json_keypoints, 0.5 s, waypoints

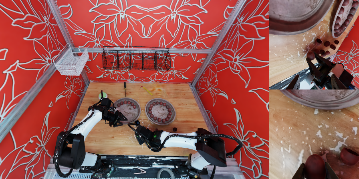R 196 23 40, 46 35 -82, 57 -82 -2, 29. L 249 136 129, 3 -74 -67, 36 -62 70, 51. Camera -92 60 861, 66 0 -75, 1 -100 1
{"right": {"points": [139.8, -18.5, 138.0, 181.6, 43.2, 40.8, 209.6, 2.8, 39.6]}, "left": {"points": [245.9, 224.9, 209.7, 262.1, 114.1, 153.9, 236.4, 157.9, 104.4]}}

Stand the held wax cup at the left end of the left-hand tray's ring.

{"right": {"points": [148.3, -51.7, 174.2, 187.8, 26.3, 89.2, 216.9, -6.1, 84.2]}, "left": {"points": [283.8, 170.2, 185.8, 269.6, 49.7, 154.7, 255.7, 87.9, 95.6]}}
